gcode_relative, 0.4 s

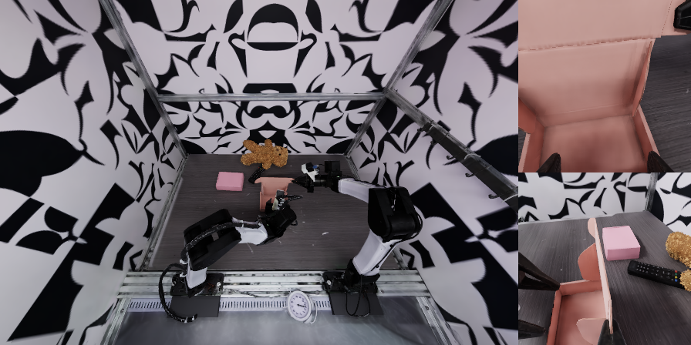R 405 -117 164, 17 96 -24, 98 -18 -2, 0. L 326 -35 100, 91 -15 -40, -17 -98 -2, 65. Camera -48 65 802, 62 -1 -78, -1 -100 0

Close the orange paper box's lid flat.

T1 G91 G1 X0.1 Y0.0 Z1.0 A0.0 B0.0 C0.5 S14.0
T2 G91 G1 X0.0 Y0.0 Z0.0 A0.0 B0.0 C0.0 S66.3
